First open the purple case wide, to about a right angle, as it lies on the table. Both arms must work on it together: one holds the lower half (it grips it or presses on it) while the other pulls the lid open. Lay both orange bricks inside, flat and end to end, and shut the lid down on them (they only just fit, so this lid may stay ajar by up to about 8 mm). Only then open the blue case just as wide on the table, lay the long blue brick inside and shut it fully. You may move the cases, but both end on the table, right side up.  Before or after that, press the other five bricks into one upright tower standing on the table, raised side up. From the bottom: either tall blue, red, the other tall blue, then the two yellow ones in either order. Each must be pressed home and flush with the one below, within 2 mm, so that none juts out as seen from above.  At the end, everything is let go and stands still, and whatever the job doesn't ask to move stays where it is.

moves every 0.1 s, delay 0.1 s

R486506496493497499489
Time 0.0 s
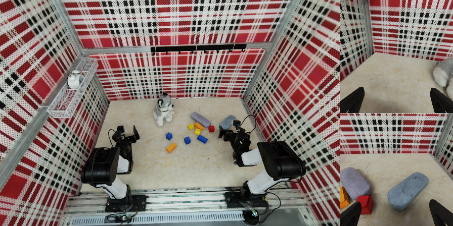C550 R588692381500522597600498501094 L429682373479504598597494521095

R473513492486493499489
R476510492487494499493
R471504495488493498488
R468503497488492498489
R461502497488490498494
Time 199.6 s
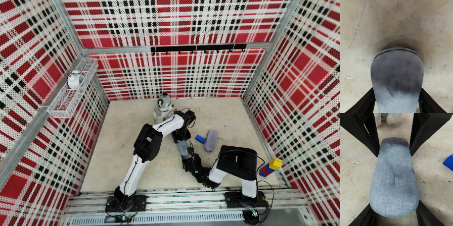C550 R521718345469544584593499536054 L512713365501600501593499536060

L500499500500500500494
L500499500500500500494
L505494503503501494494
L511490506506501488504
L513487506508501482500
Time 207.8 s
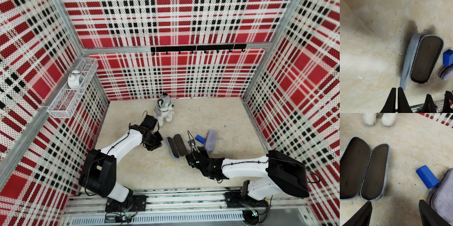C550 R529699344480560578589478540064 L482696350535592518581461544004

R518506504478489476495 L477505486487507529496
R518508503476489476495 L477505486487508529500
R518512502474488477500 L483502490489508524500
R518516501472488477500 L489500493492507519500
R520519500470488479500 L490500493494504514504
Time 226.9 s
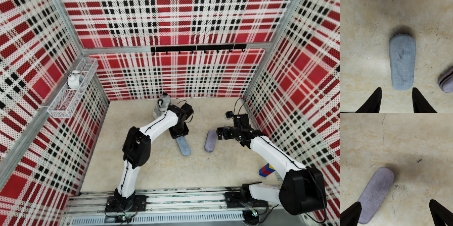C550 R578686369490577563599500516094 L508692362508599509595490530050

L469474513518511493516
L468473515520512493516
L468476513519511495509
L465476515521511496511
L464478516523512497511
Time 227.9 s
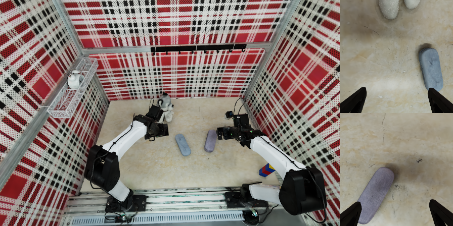C550 R578686369490577563599500516094 L476685362516591537598480506089

L462483517525510506500
L465485515524510506500
L465486514523509507505
L468487514522508508505
L470488513521507507500
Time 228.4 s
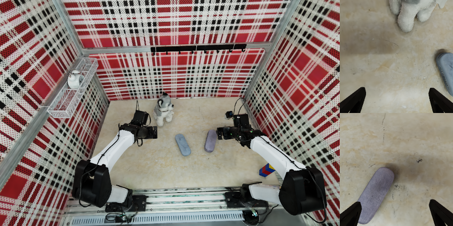C550 R578686369490577563599500516094 L462685363513585550599487497092

L477487512519507506500
L482488510516506505500
L487489509513505504500
L488491507511503504500
L490492505510503503500
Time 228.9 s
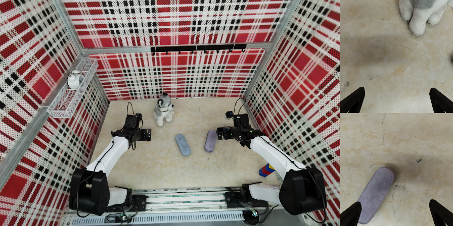C550 R578686369490577563599500516094 L454687364509581558600495492093

L490492504510502502500
L490491504510502502500
L491491505509502502500
L492491505509502502500
L494490505509502501500
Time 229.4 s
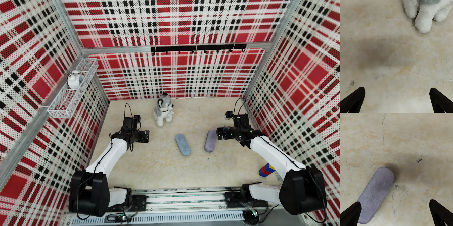C550 R578686369490577563599500516094 L450689363507581558600498492093

L496490505509502501500
L498488506509502500500
L499487507509502500500
L498487506509502500500
L498488506509501500500
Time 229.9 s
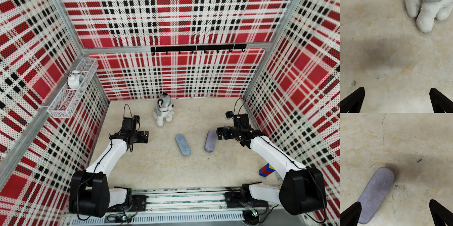C550 R578686369490577563599500516094 L449689363506581559600499491093

L499489506507501500500
L500492505505501500500
L500496504
L500498502
hold
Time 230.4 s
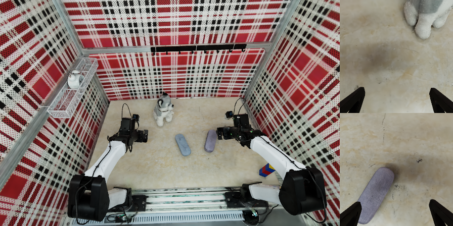C550 R578686369490577563599500516094 L449686365507576564599500490093

hold
hold
hold
hold
hold
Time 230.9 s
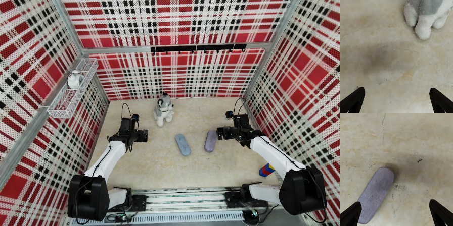C550 R578686369490577563599500516094 L449686365507576564599500490093

hold
hold
hold
hold
hold
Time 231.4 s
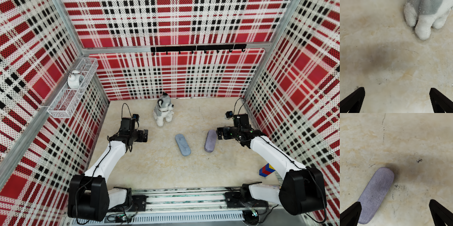C550 R578686369490577563599500516094 L449686365507576564599500490093

hold
hold
hold
hold
hold
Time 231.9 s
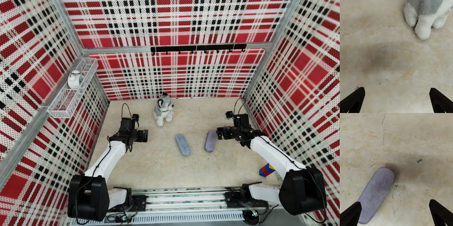C550 R578686369490577563599500516094 L449686365507576564599500490093

done
